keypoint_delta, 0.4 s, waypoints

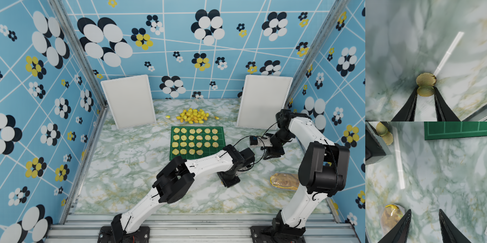R 378 798 442, -24 97 -3, 5 4 100, 51. L 191 869 336, 6 100 2, 41 0 -91, 31. Camera 882, -1 78 62, 100 1 0

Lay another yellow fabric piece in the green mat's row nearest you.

R547495437467491502462486512 L494462506512499515515499501
